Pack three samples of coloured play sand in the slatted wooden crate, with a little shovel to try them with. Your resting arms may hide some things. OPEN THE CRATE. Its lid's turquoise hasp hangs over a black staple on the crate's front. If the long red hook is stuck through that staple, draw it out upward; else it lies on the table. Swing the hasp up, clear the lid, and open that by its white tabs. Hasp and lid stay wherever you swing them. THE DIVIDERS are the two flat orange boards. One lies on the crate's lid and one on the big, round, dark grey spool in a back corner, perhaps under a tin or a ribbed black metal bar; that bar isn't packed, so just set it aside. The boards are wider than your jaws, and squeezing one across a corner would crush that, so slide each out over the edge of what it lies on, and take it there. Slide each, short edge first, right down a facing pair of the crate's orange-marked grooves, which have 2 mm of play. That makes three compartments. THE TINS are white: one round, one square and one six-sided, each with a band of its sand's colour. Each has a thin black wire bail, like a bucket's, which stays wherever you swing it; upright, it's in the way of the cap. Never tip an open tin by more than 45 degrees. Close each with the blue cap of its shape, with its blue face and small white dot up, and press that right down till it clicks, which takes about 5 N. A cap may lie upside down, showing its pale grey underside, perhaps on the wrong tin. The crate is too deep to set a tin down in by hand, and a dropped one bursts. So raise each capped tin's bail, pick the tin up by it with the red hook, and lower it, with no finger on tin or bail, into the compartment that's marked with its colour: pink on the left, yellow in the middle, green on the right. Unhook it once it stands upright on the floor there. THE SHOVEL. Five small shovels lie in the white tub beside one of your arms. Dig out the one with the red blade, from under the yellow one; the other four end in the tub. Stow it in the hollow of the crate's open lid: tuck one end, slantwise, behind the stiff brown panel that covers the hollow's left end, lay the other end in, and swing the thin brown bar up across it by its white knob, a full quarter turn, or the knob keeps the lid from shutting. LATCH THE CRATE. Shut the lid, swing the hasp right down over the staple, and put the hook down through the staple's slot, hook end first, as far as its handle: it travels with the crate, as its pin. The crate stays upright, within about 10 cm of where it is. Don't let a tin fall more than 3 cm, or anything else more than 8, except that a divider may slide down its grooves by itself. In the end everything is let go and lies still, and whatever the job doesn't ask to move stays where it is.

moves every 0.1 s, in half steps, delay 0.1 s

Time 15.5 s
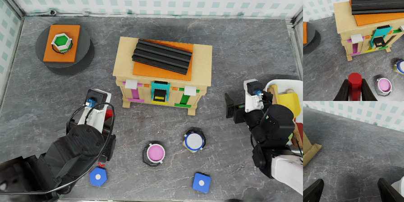C570 R573663316491541591597484517089 L469625285526568569593502463017

L432572493475532527490
L432572493475534525490
L452562490479530521490
L452560490479530521490
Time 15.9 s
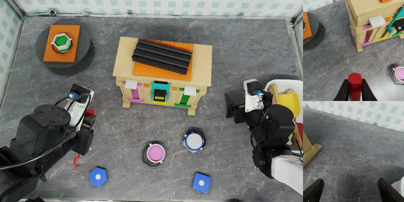C570 R573663316491541591597484517089 L455632287523576560590507457018

L448560492479528519490
L434566497475526521490
L446562494477524519490
L451568488475526519490
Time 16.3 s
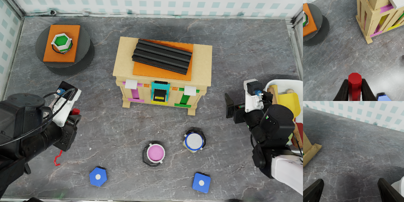C570 R573663316491541591597484517089 L444637289520583552586510450018

L447570484473526519490
L433574483471524519490
L451566480473522517490
L457570470471522515490
